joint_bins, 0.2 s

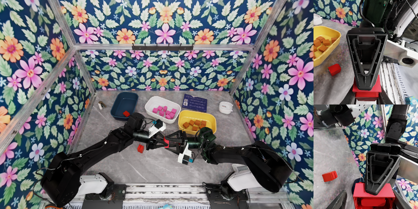R joints 37 80 20 61 -53 -74, 179 -5 199, -1 100 -1, 28 1 96, 66. L joints -35 71 42 -6 53 13, 181 8 206, -8 -93 -35, -96 -2 27, 31. Camera -152 50 875, 65 0 -76, 0 -100 0

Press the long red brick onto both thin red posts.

128 128 128 129 128 128 178 128 127 127 128 127 126 0
